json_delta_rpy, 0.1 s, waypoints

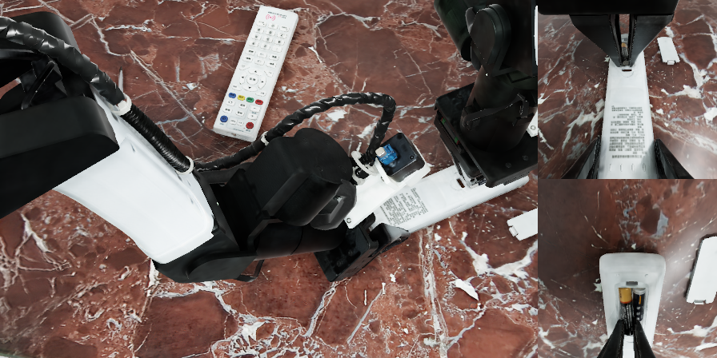R 315 -136 32, 3 -2 -100, -82 -58 -1, 10. L 254 -54 17, 48 -66 -57, -81 -58 -1, 49. Camera -107 -4 700, 49 10 -87, 19 -98 0

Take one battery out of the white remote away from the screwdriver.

{"right": {"position": {"x": -2.4, "y": 1.6, "z": 4.0}, "rotation": {"roll": -0.3, "pitch": -0.4, "yaw": 0.3}, "grip": 0.07}, "left": {"position": {"x": 0.6, "y": -0.3, "z": 0.6}, "rotation": {"roll": -0.3, "pitch": -0.3, "yaw": -0.5}, "grip": 0.07}}
